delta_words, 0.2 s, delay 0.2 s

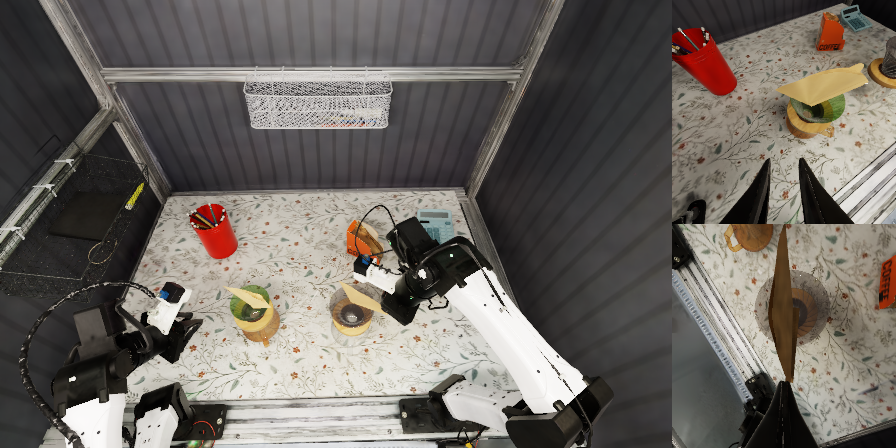R 104 649 300, -32 94 9, 50 9 86, 0. L -322 681 285, 38 64 67, 87 0 -49, 28. Camera 884, -1 77 63, 100 1 0

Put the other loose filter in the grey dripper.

R left 3 up 3 near 4 tipaway 1 cw 1 tipleft 1 close 1 L right 0
